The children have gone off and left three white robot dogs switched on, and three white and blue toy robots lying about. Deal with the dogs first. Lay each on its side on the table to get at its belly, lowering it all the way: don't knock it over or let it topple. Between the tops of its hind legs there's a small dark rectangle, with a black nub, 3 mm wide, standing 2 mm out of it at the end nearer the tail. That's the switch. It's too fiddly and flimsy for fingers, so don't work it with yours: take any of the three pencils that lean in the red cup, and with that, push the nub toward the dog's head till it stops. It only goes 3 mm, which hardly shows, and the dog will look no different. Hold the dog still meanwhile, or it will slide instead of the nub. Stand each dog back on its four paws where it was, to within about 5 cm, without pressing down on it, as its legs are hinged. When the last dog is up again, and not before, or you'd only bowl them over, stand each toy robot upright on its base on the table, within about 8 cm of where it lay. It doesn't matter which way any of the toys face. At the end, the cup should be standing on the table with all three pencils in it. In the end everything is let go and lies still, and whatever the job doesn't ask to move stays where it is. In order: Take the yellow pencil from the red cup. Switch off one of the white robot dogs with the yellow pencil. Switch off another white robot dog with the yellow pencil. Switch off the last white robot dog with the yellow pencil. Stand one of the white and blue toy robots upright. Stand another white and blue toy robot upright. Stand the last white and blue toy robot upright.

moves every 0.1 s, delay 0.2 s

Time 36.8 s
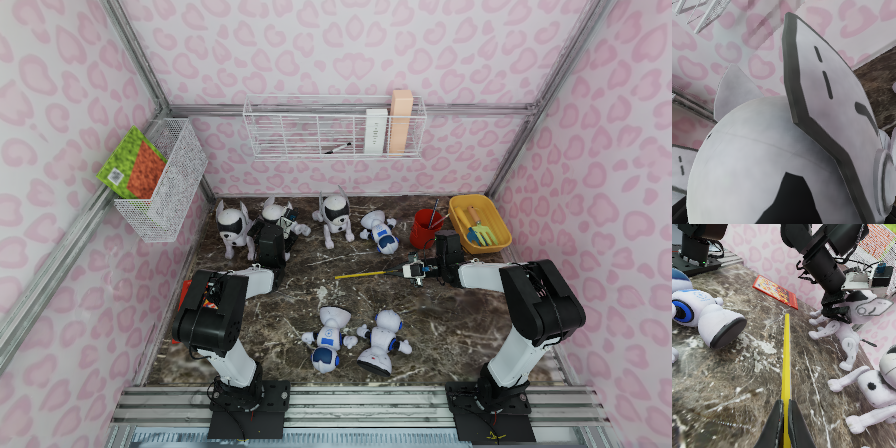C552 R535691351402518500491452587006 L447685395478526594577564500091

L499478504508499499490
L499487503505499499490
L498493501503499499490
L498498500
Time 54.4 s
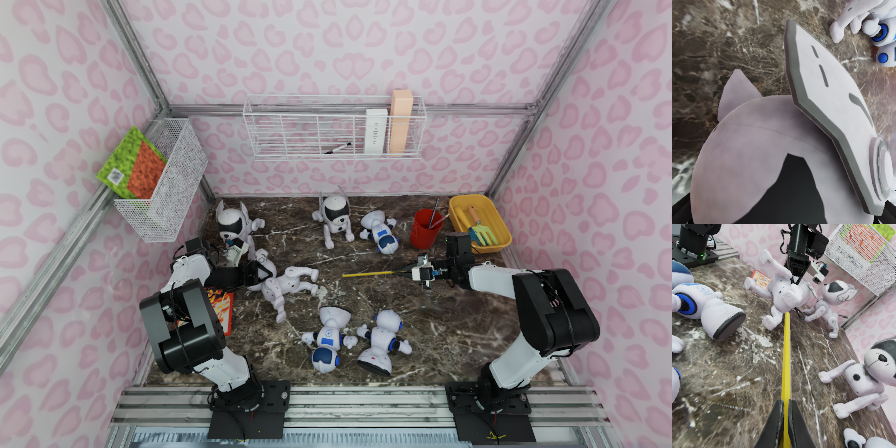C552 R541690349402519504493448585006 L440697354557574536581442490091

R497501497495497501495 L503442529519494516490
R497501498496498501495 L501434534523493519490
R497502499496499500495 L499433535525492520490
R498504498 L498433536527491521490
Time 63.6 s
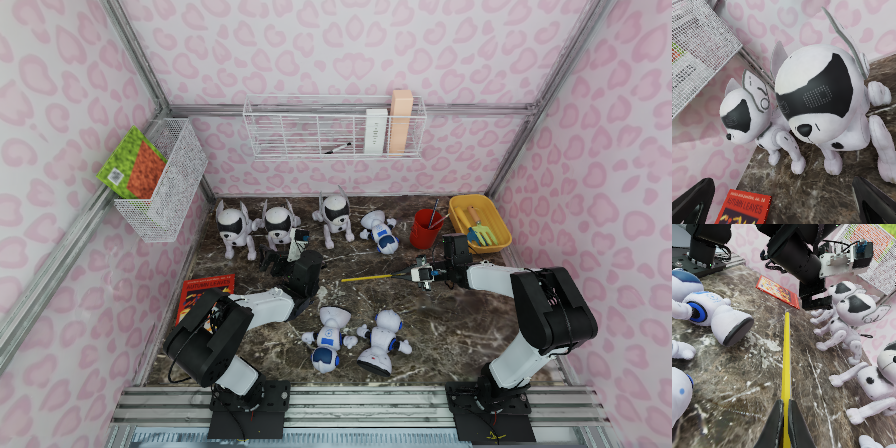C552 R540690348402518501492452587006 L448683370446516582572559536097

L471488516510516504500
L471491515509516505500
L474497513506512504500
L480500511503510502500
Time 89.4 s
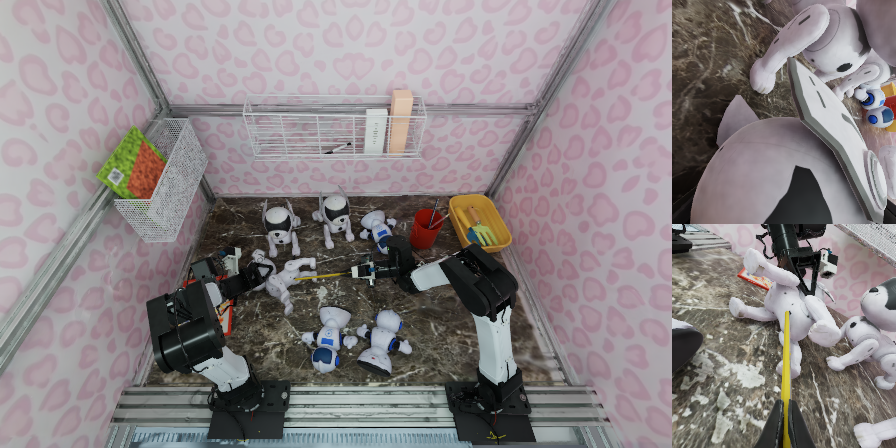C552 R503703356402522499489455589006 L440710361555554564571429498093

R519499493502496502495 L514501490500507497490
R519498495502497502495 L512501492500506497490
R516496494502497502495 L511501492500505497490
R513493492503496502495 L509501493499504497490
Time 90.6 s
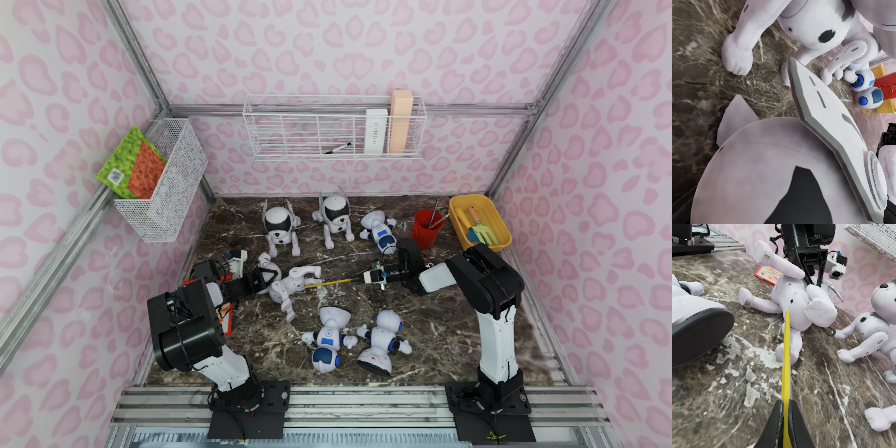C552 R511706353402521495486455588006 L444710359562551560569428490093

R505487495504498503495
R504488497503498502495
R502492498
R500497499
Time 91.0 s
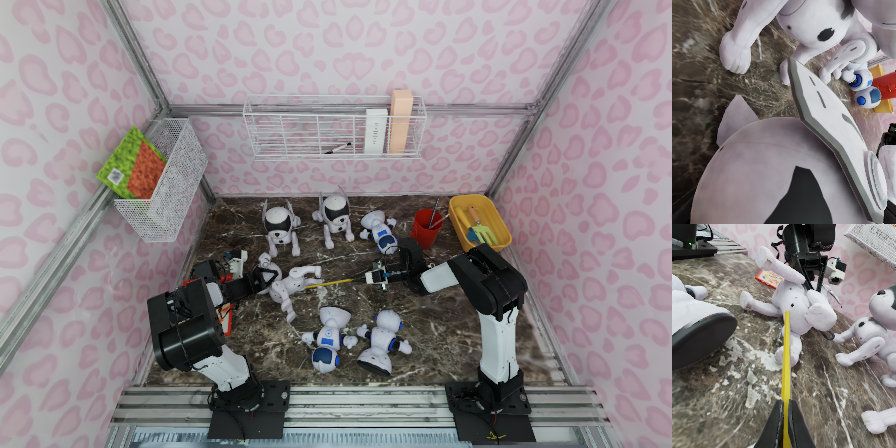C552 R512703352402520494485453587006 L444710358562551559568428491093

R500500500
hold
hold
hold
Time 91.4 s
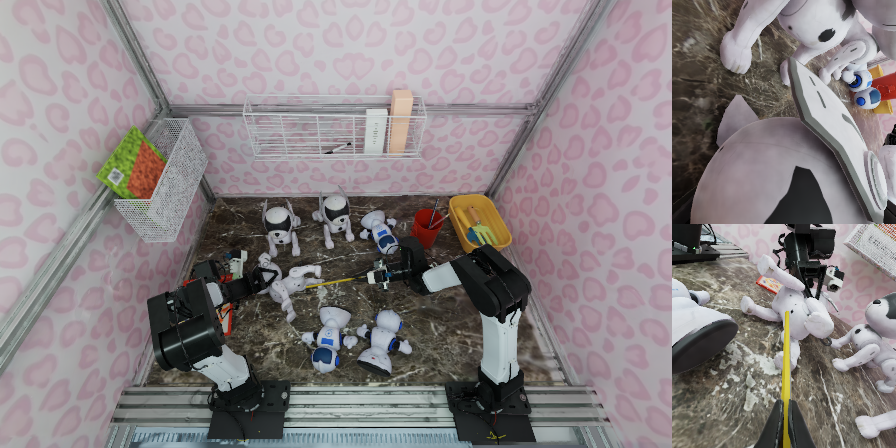C552 R512703352402519493485452586006 L444710358562551559568427491093

hold
hold
hold
R511500495499499500495
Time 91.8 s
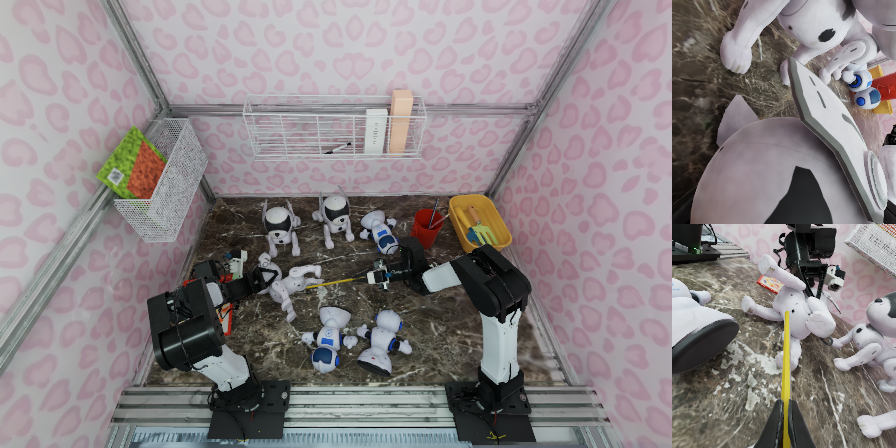C552 R512703351402519493485453587006 L444710358562551559568427491093

R523500488498497500495
R535496486497497499495
R541492485496496499495
R530493487497496499495
R530493486495496500495 L502490496497500499490
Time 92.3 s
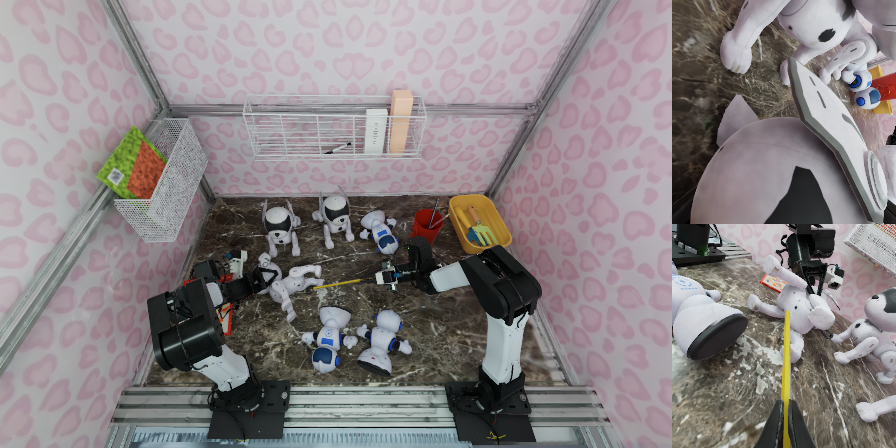C552 R521701351402520493485453587006 L444710358562551559568427491093

R533493486494496500495 L504479492494500497490
R530491487494496500495 L505474491493500497490
R534479503499499501495 L502459497498500499490
R536471514503500502495 L497444506504501502490
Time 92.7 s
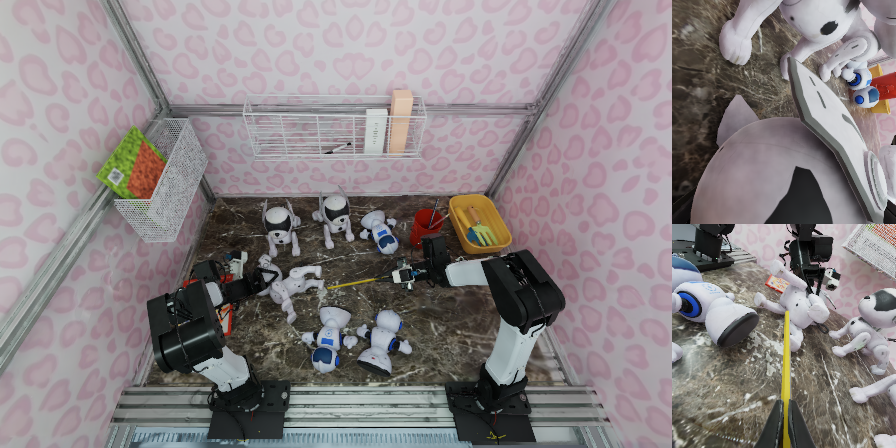C552 R532697350402520493484455588006 L445709355564554555566424499093

R526478509 L489432515513500510490
R514488498 L482425520520499516490
R502502485494497501495 L484439517520500515490
R496504485494497501495 L481445514521499518490
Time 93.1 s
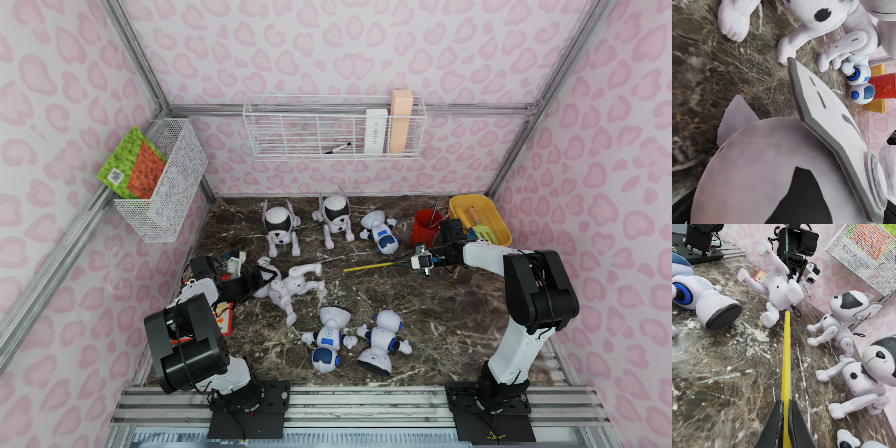C552 R542689357402520497487448585006 L444698353559560554569428504093

R496502490495497502495 L476447513522498522490
R496502491496498502495 L470440511525496527490
R497501493497498502495 L467432512528495530490
R498502496497499501495 L466428511529494531490
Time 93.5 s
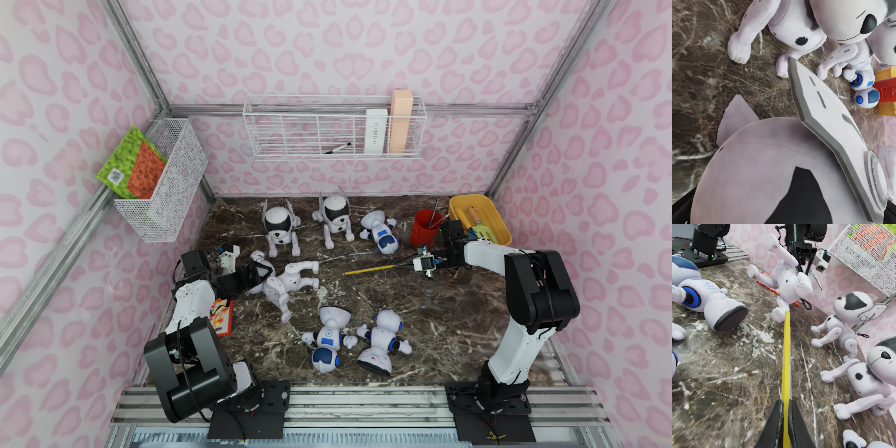C552 R542690354402520495486450585006 L440693351550565558577437504093

L466428510529493531490
L466428508528493532490
L465426508528493533490
L466426509528494535490
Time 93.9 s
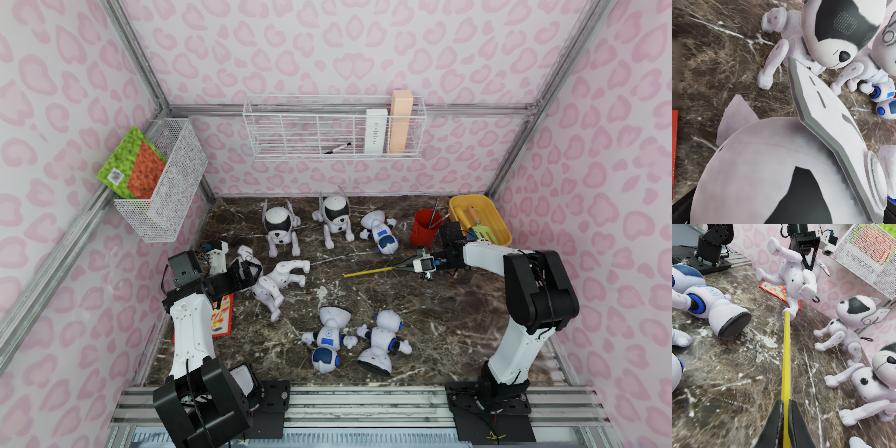C552 R541690353402519494485451586006 L432683348527566570590458505093

L473434512525497529490
L474433512525497530490
L474432513525498533490
L472428513526498538490
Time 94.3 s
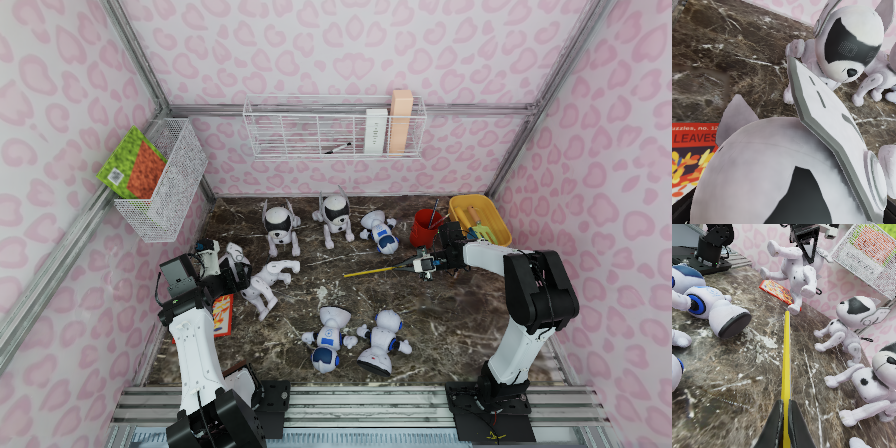C552 R541690353402519494485451586006 L427678347512565575596474507093

L477431515525500533490
L478433518524501535490
L479434520524502537490
L480433522524503541490
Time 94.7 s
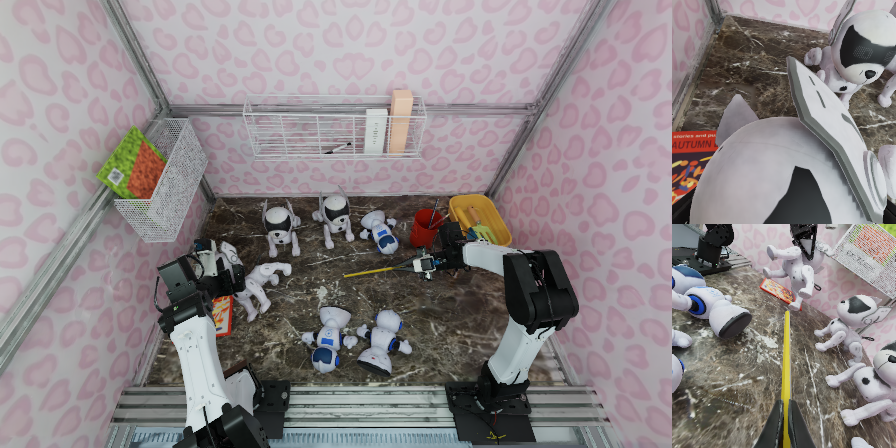C552 R541690353402519494485452587006 L423676346499564577600493507093

L479432523524503543490
L480433525523503543490
L480433527523502543490
L482434525523501535490
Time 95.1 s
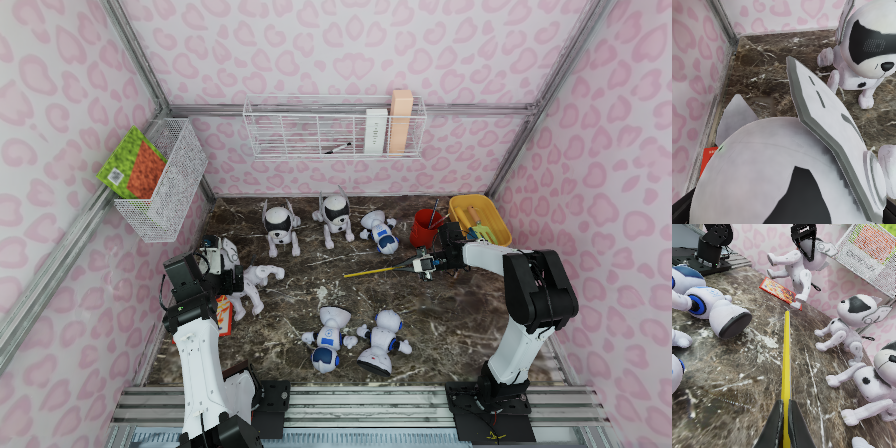C552 R541690353402519494485452587006 L421674348487561578598520501093

L481431529525501535490
L482431526525500528490
L485432523525500523490
L486428527527500526490
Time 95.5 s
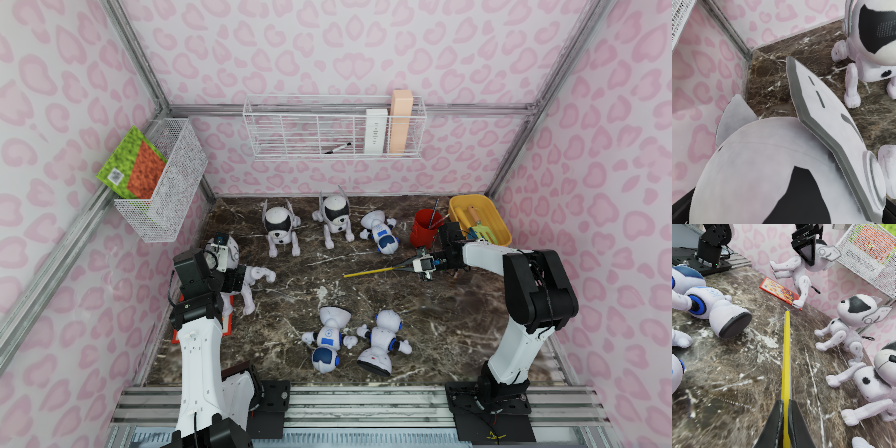C552 R541690353402519494485452587006 L419674351479558579592538497093

L488429525526500523490
L490430522526500520490
L488425531529499522490
L489425529529500521490
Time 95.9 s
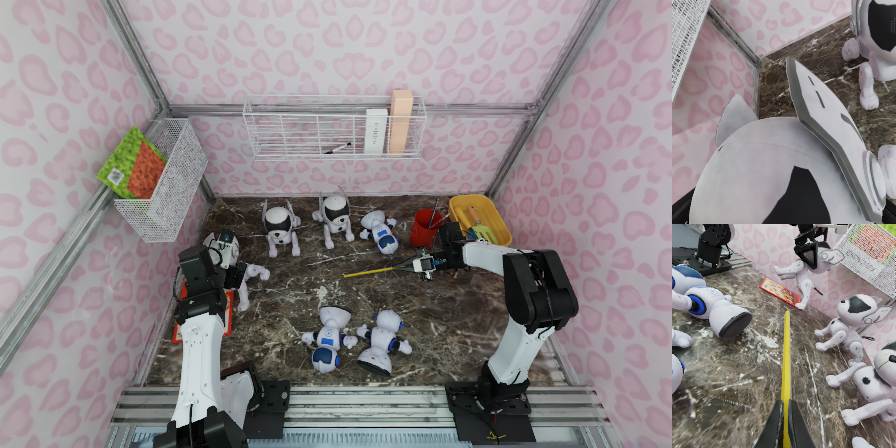C552 R541690353402519494485452587006 L418673355474554580588548496093

L491427526528500518490
L491427518528499515490
L492426515528499513490
L493428514527499512490
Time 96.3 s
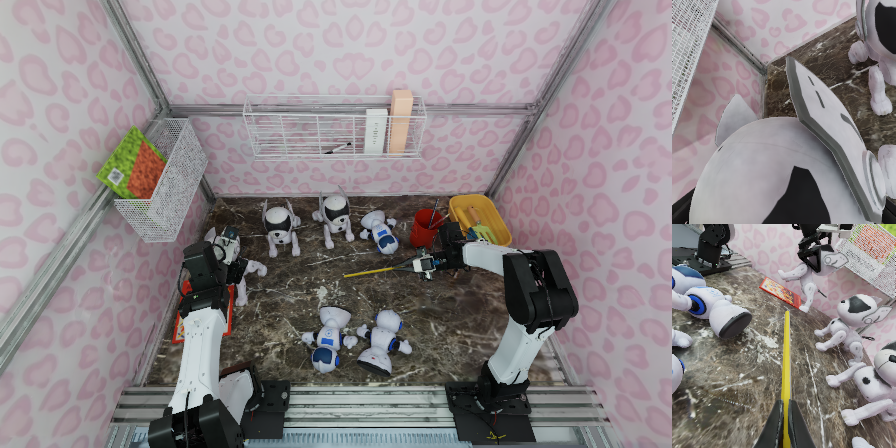C552 R541690353402519494485452587006 L417672358472550582585553496093

L492424527529500518490
L493426526528500517490
L493431527527500516490
L492438535528499513490
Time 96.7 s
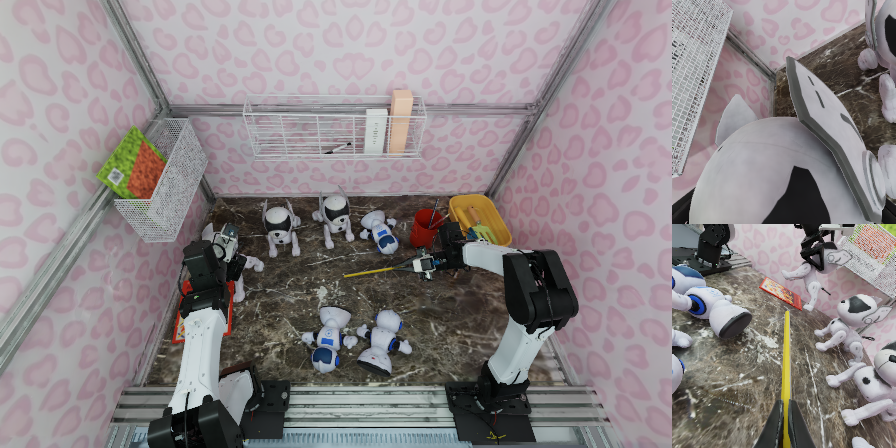C552 R541690353402519494485452587006 L416668361469543585581559499093

L492441545530498511490
L492443554533499510490
L491445554535499507490
L491438539534498506490
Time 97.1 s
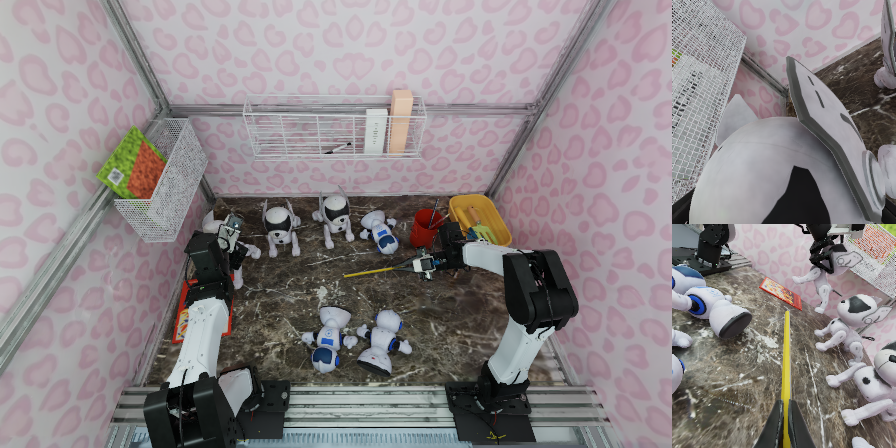C552 R541690353402519494485452587006 L416669371468536588577563502093

L492437538536498505490
L494436537536499504490
L493449540535499502490
L492459539532499501490
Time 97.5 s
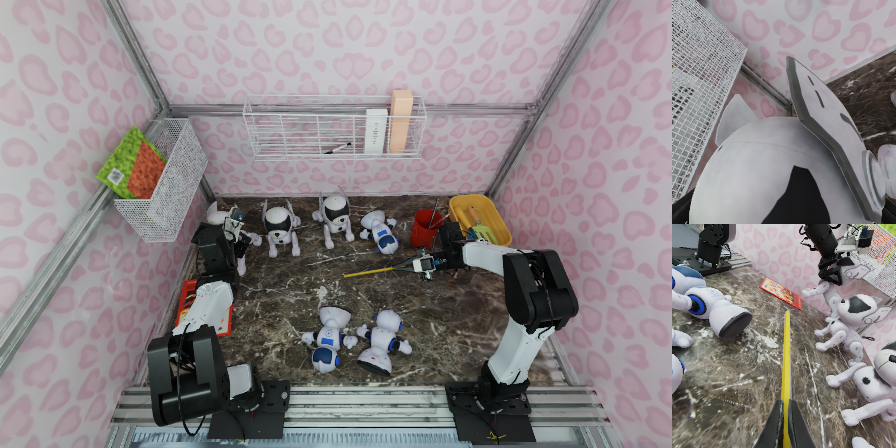C552 R541690353402519494485452587006 L414672384467526591577563510093

L493455532531499501490
L495454524528499502490
L496453518526499503490
L497457514524499503490
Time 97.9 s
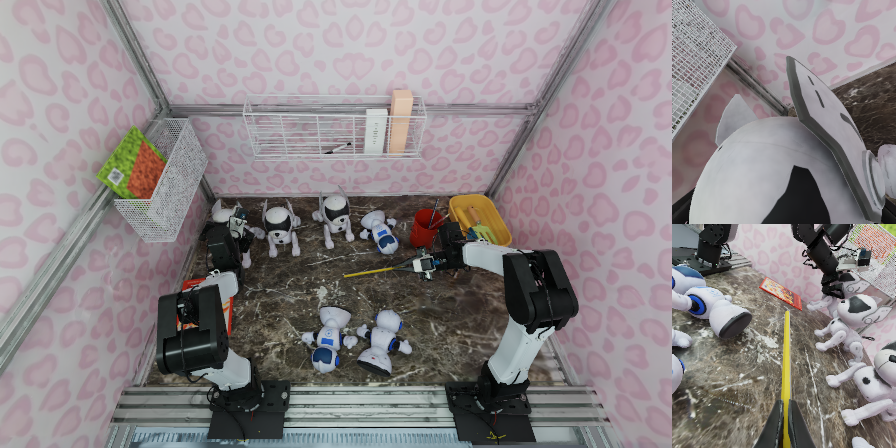C552 R541690353402519494485452587006 L413680390467525591579561512093

L497468511521500503490
L497477508519500503490
L498482506519500503490
L499484504518500503490
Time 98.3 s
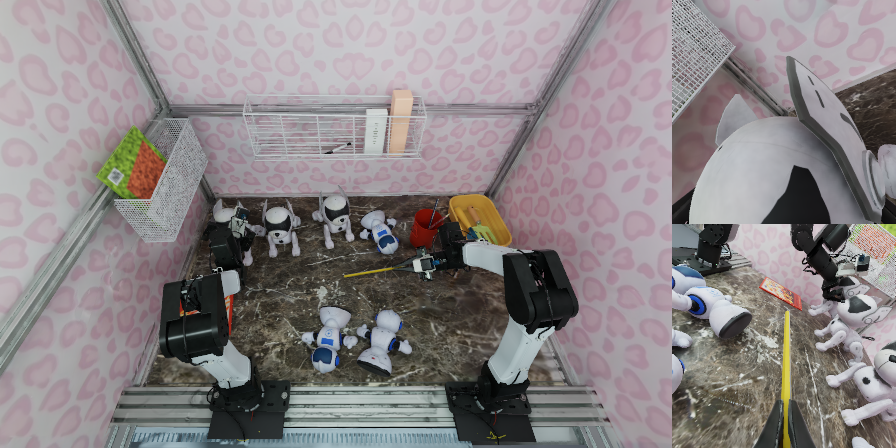C552 R541690353402519494485452587006 L413682392467520592578560515093

L499488503515500502490
L499491502513500502490
L499493502511500501490
L499494501510500501490
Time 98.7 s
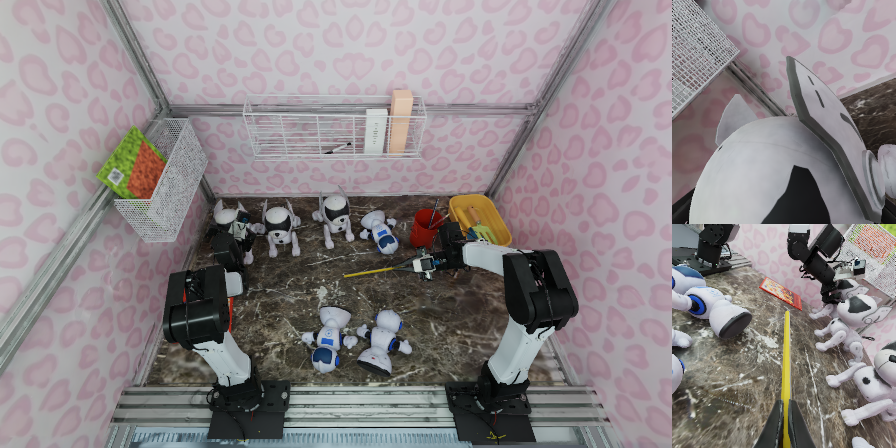C552 R541690353402519494485452587006 L413684393467513593577560519093

L499496500508500501490
L499498500507500500490
L500500500506500500490
L500500500505500500490
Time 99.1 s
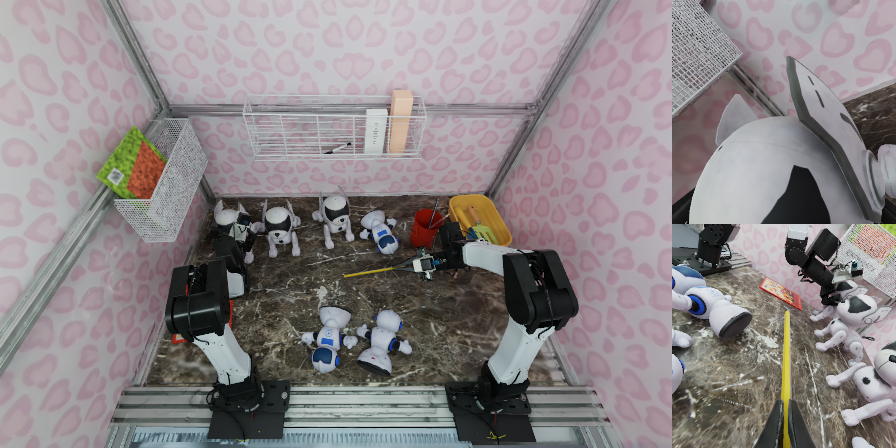C552 R541690353402519494485452587006 L412685394467509594577560522093

L500501499504500500490
L500502499504500500490
L499502499503500500490
hold
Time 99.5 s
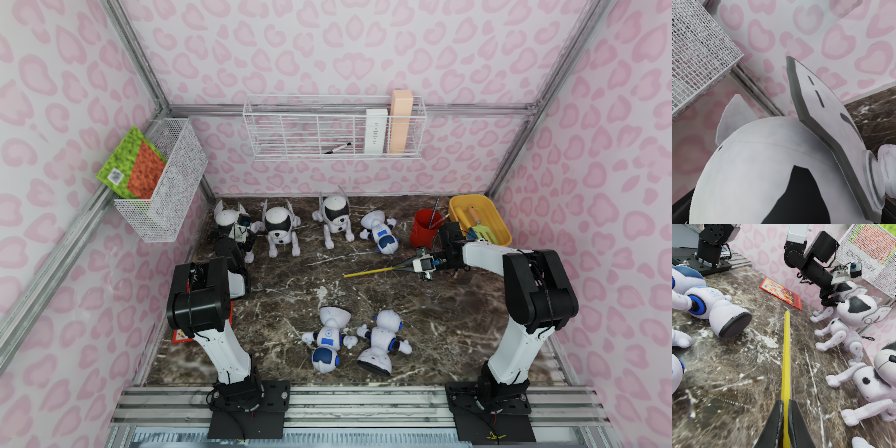C552 R541690353402519494485452587006 L412685394467507594577560523093

L500501499502500500514
L500501499502500500505
L500501499502500500505
L500498499503500500500
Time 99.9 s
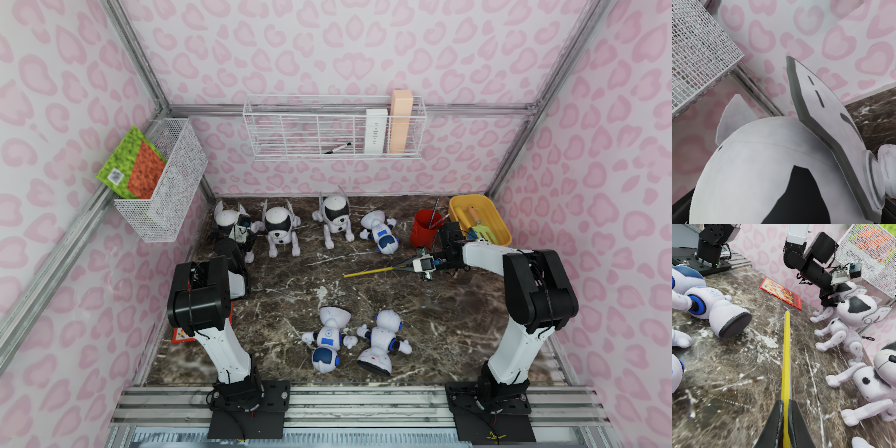C552 R541690353402519494485452587006 L412686394467507594577560523096

L500495500503500500500
L500495500
L500497500
hold
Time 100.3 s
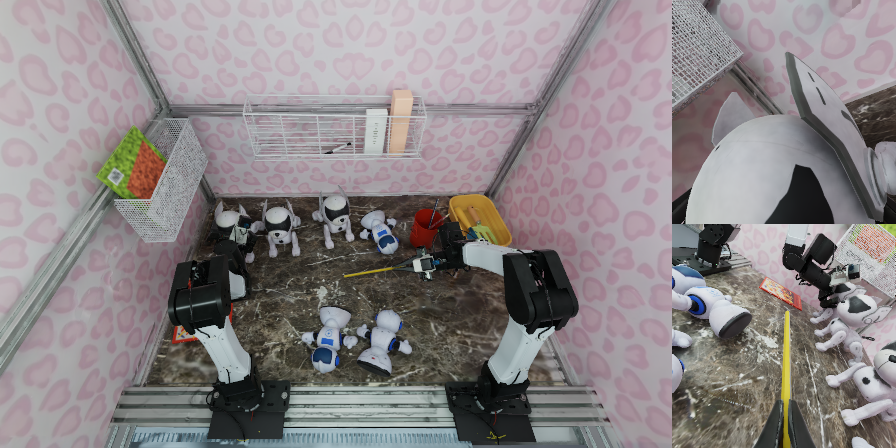C552 R541690353402519494485452587006 L412686394466506594577559524096

hold
hold
R510498508502508500495 L501501500
R519495516504516501495 L501502501
R528496515504522500495 L503501494
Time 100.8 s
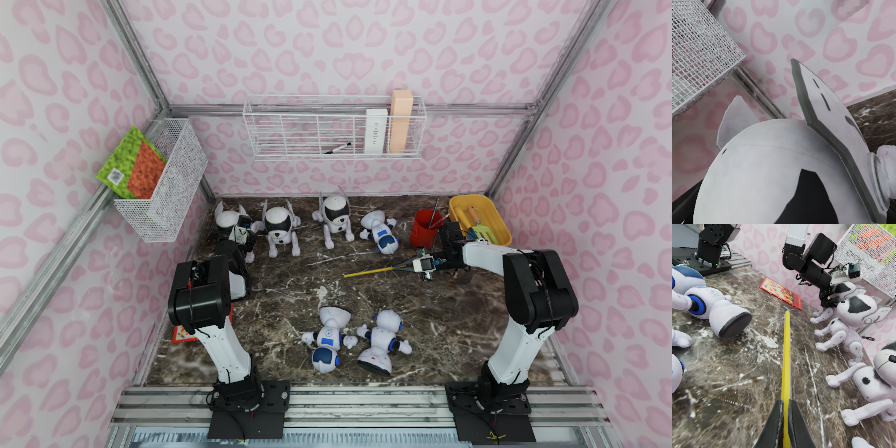C552 R541690354402518494486452587006 L412685394466505594577559524097

R533490516505524500495 L505500488501499500500
R532491512505523500495 L507498483
R531496506503521500495 L507492482
R521497503502515500495 L511492476
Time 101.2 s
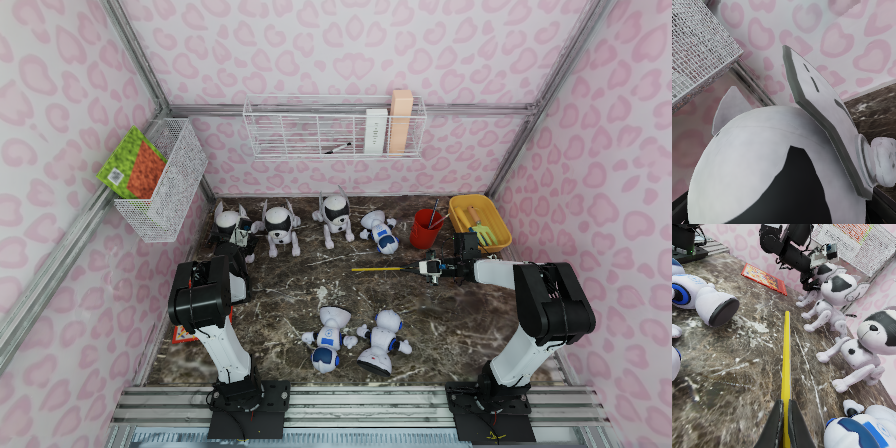C552 R551692354403519517507454589006 L413687390466506594577559524097

R512494505503509500495 L513492471501501500500
R505492506505505500495 L513491465501499500500
R504493503504503500495 L511487462503498499500
R504494501504502500495 L508486470504497499500
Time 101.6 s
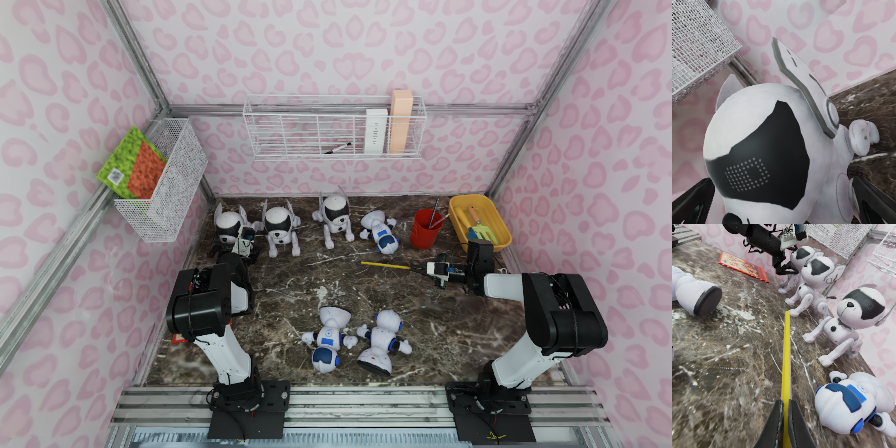C552 R555693355405519525514455588006 L417689381467509594578559522097

R503495500503502499495 L516492476504498493500
R502496500503502499495 L525497480503500487500
R502497500 L524500484503500487500
L526503487502501484500
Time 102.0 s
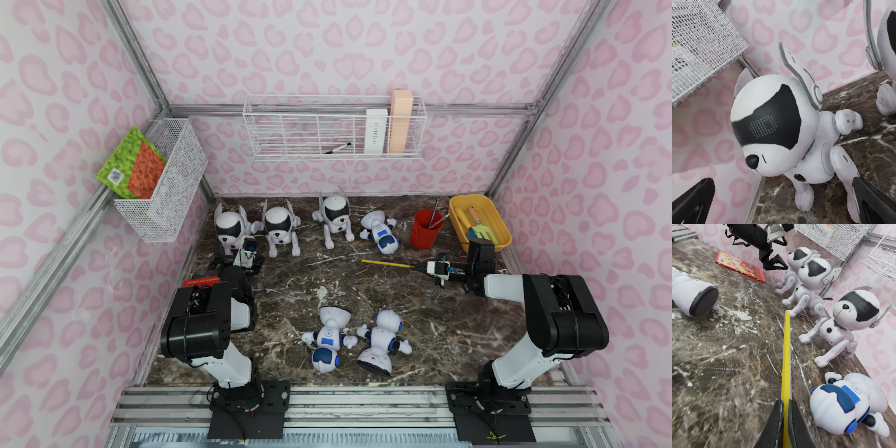C552 R555691355405519527515453587006 L423687372468508594581554523097

L529507491500501481500
L526508492499501483500
L529506494500502481500
L531509494499503480500
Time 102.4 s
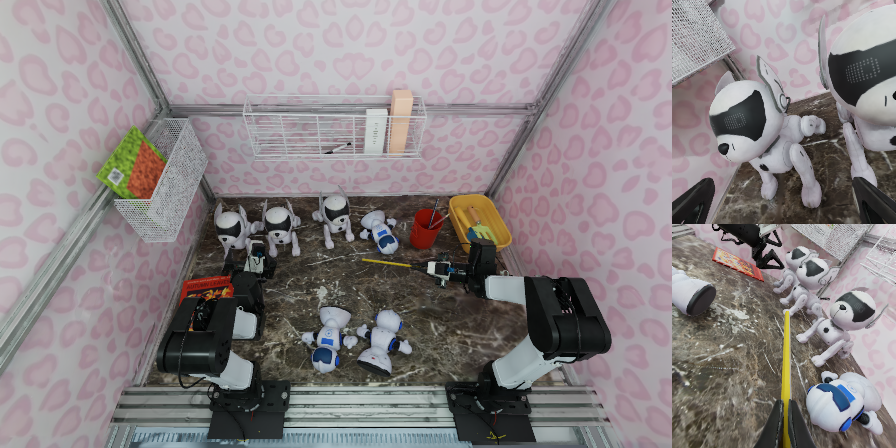C552 R555691356406519528516452586006 L436687369475510596591538519097

L525509494498502483500
L529507496499503482500
L531505497499503481500
L526504499499502484500
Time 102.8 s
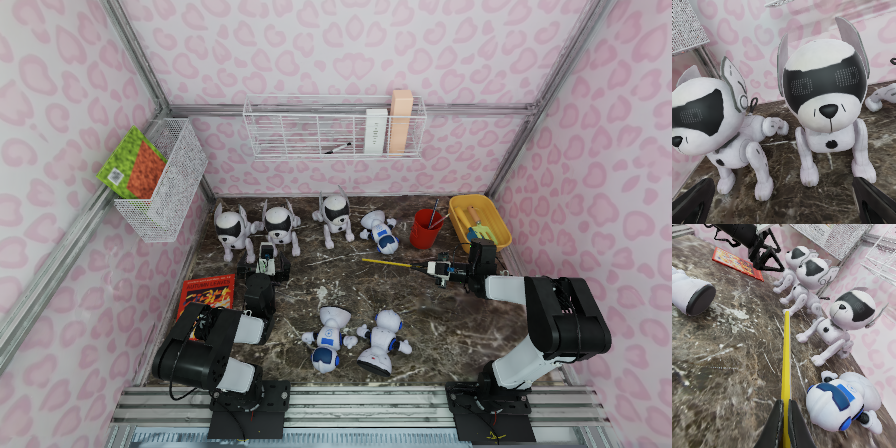C552 R555691356406519528516452586006 L446689367484515598597521513097

L529501502499503482500
L531497505500503480500
L526495506500502484500
L530494508500503482500
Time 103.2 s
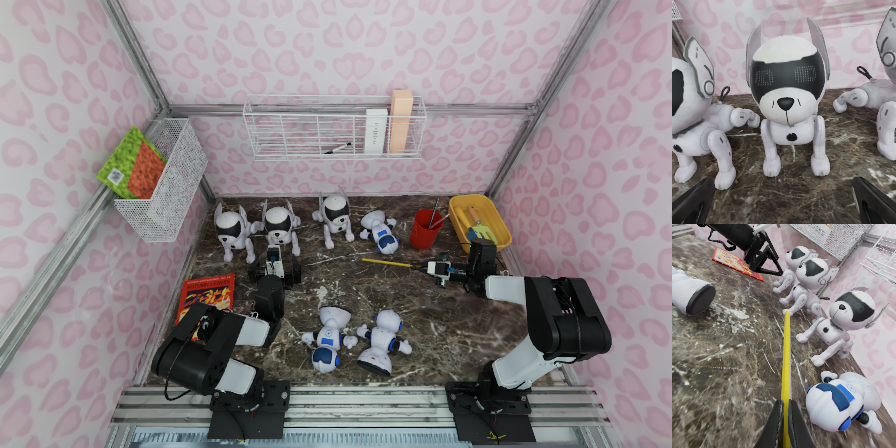C552 R555691356406519528516452586006 L456691367491518598600506508097

L532496510499503481500
L526497509499502484500
L529496512498503483500
L531495514498503481500
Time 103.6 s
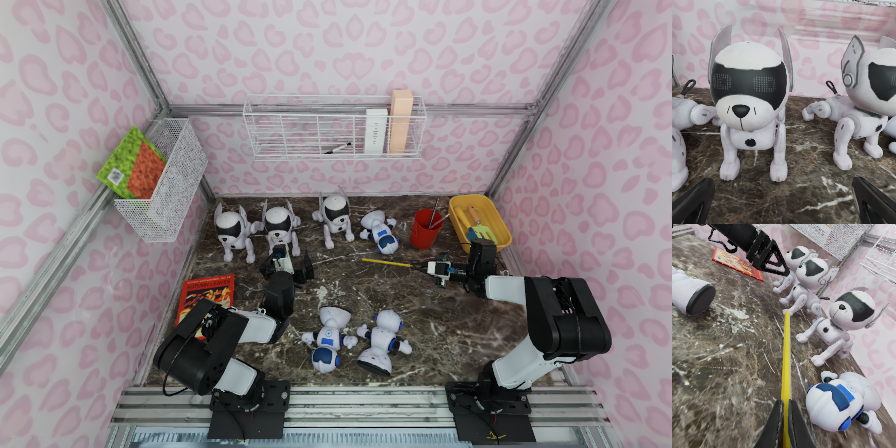C552 R555691356406519528516452586006 L468689369502518598599485501097

L527495514498503484500
L530494517498504483500
L531495520497504482500
L530494519498504484500
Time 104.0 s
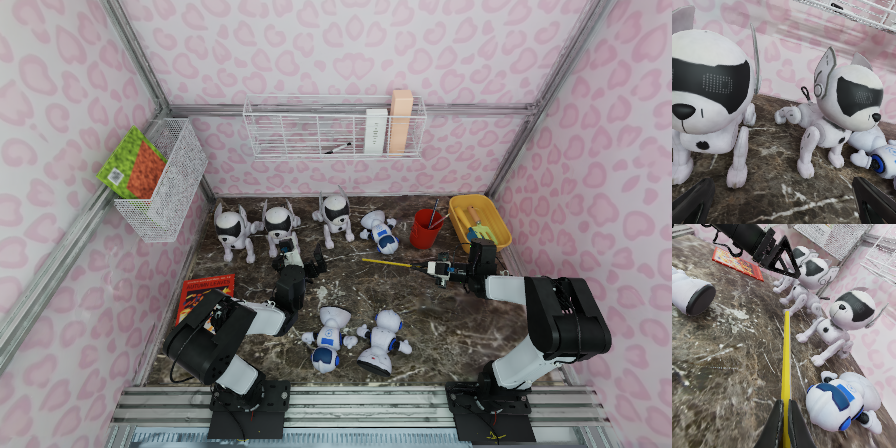C552 R555691356406519528516452586006 L475688372506518598595470499097

L532493521498505483500
L530494521498505484500
L530494523498505484500
L523496516498504489500
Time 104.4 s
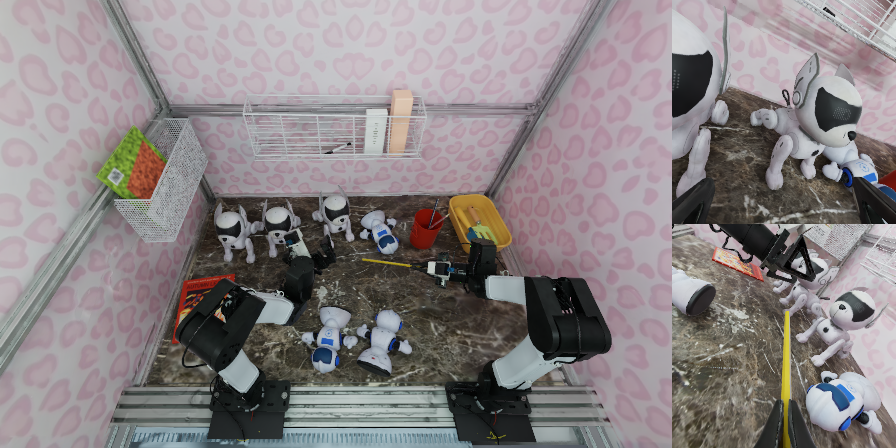C552 R555691356406519528516452586006 L484686380513517598587451497097

L519496513498503492500
L516496513498503494500
L516496514499503495500
L514497513499503496500
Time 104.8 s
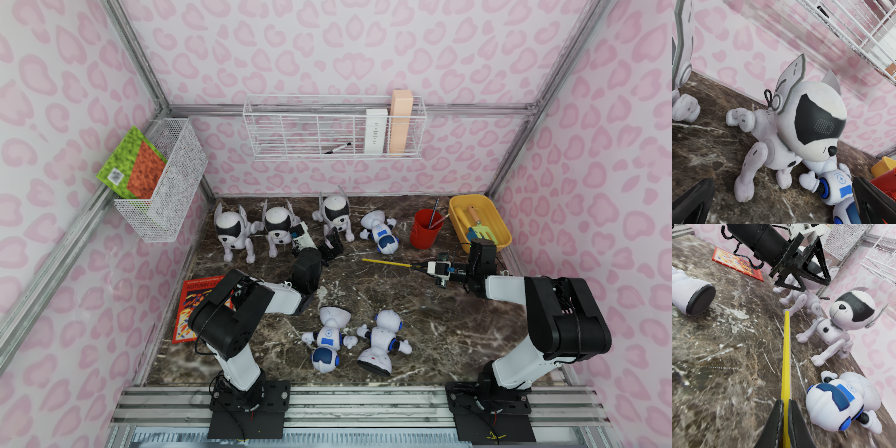C552 R555691356406519528516452586006 L489684384517516597582443495097

L512498510499502497500
L511497510499502498500
L511496509
L511497509499502499500
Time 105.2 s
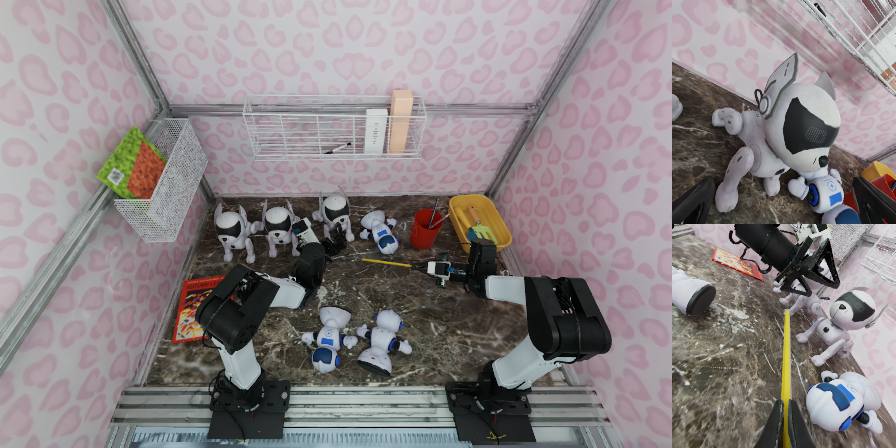C552 R555691355406519528516452586006 L492684387518515597579439495097

L511498509499502498500
L509499507
L507499504
L506498503
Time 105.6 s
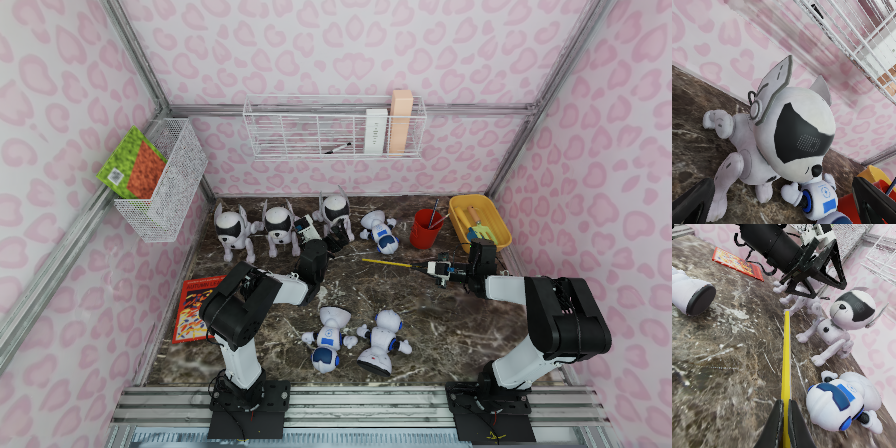C552 R555691355406519528516452586006 L493684389519515597577437495097

L506498502
L506498502
L505498502
L504498502
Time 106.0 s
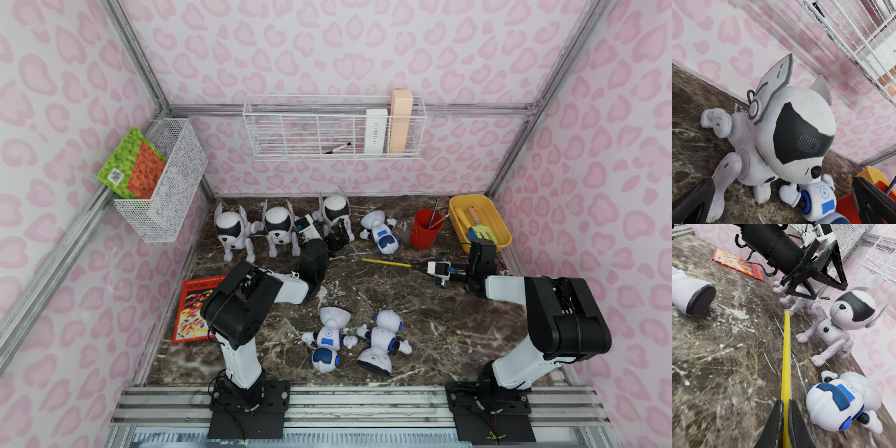C552 R555691355406519528516452586006 L494683389519515597577437494097

L503500501
hold
hold
hold
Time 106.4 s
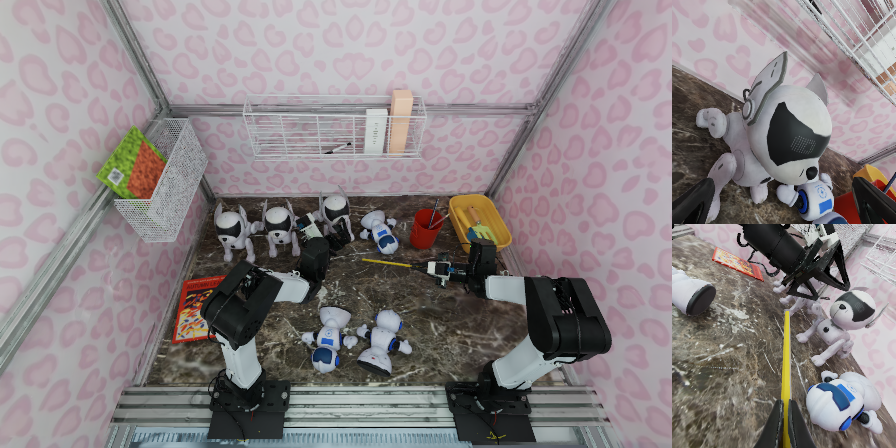C552 R555691355406519528516452586006 L495683390520515597577437494097

hold
hold
L504501511500502501500
L509503521500503501500
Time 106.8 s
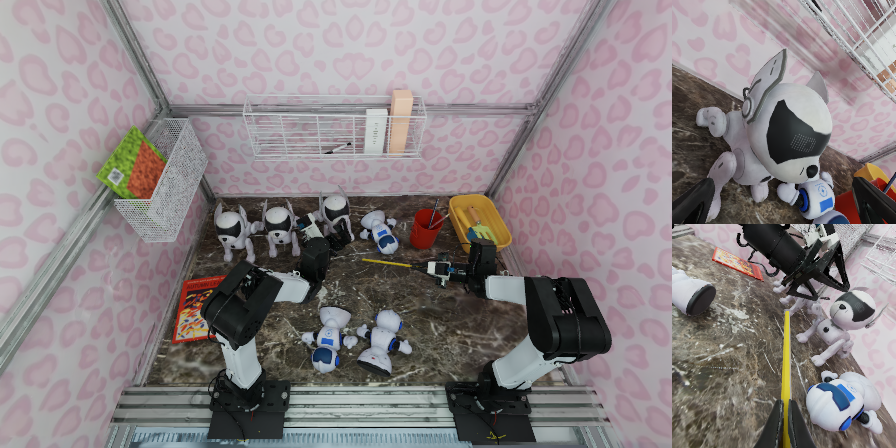C552 R555691355406519528516452586006 L495684390520516597578437494097

L510505526500503501500
L505508525
L500508523
L499506522
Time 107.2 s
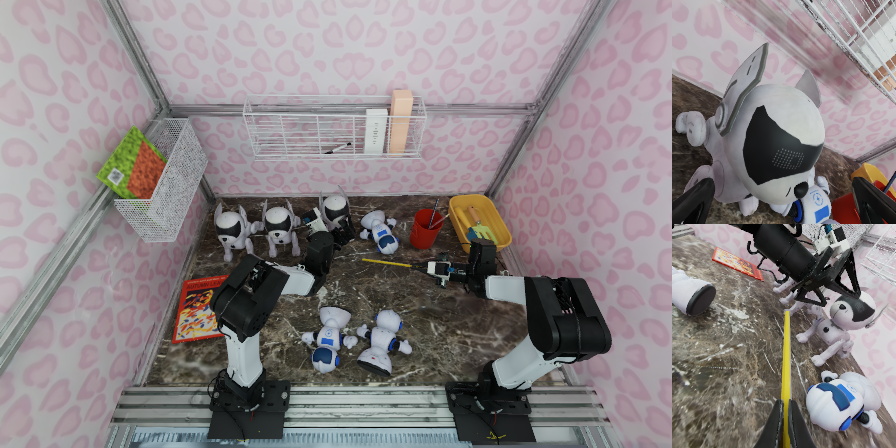C552 R555691355406519528516452586006 L500684396523515596578438491097

L499504515
L498504512
L497505512
L498504514
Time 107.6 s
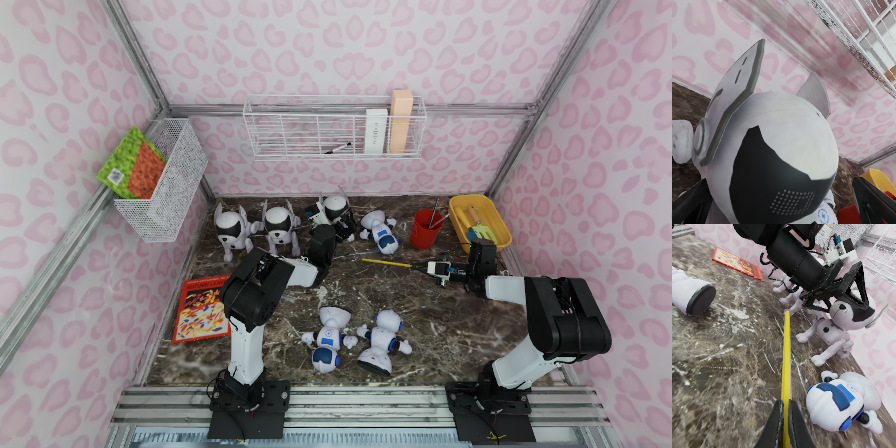C552 R555691355406519528516452586006 L501685402524515596578438491097

L498503514
L498502511
L498501510
L498501511
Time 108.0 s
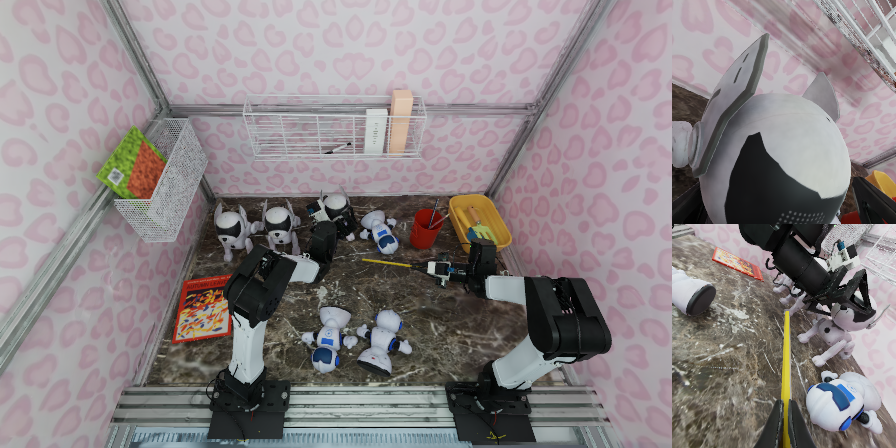C552 R555691355406519528516452586006 L501686405523516596578438491097

L498501511
L498500509
L497500506
L497500504
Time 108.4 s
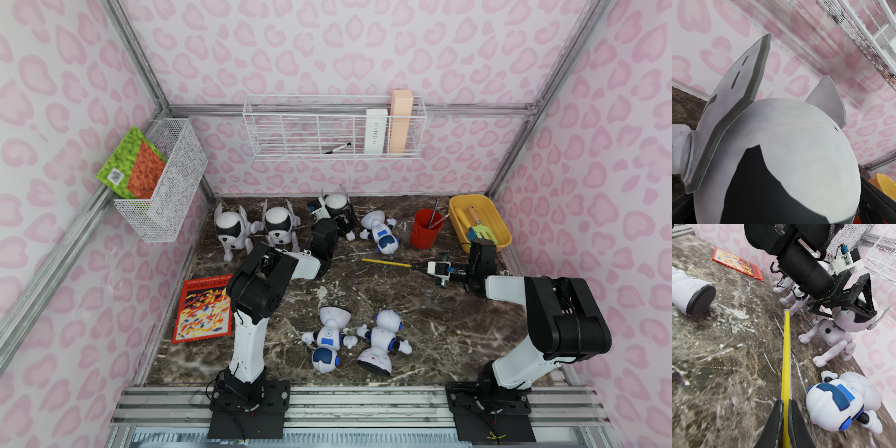C552 R555691355406519528516452586006 L502687408523516596578438492097

L497499503
L497500503
L497500503
L497499502
L497499502
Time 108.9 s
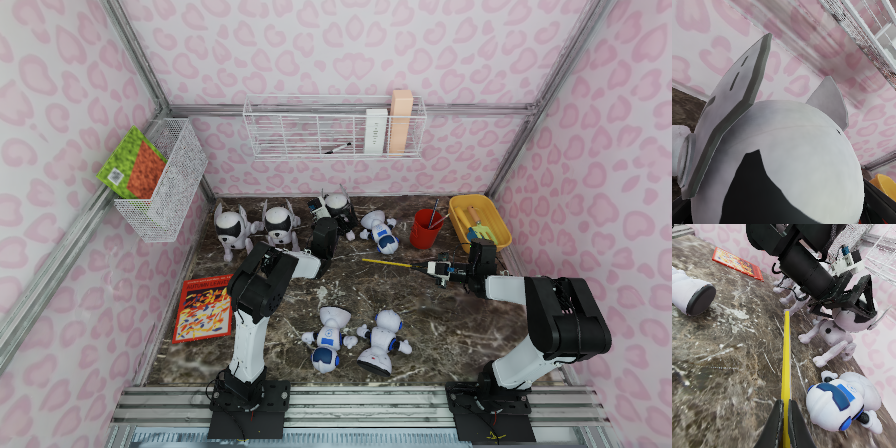C552 R555691355406519528516452586006 L502687408524517596578438491097

L498499501
hold
hold
hold
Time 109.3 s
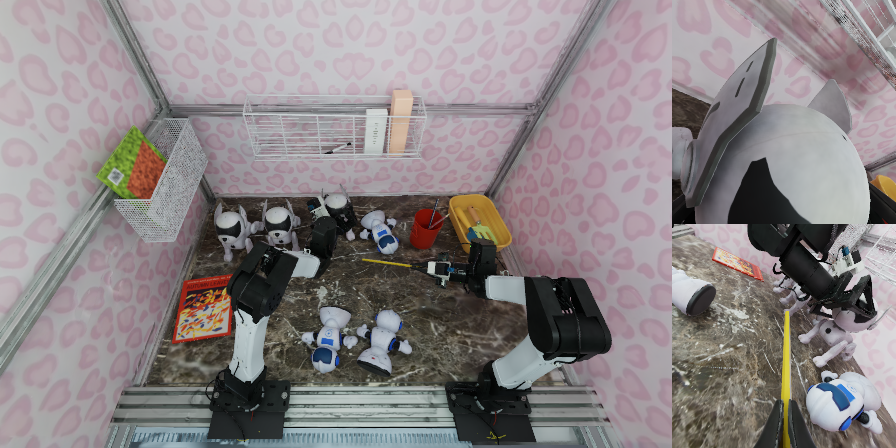C552 R555691355406519528516452586006 L501686409523516596578438491097

L500497501
L500496503
L501496506
L501498508
L501499506
L501499503
L501499500500500500460
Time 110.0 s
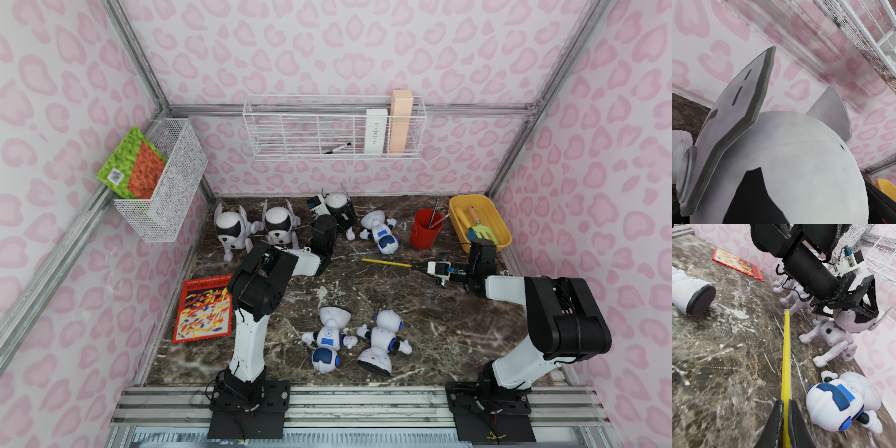C552 R555691355406519528516452586006 L501686411523516596578438492097

L501499500500500500460
L501498500500500500460
L501497500500500500460
L501496500500500500460
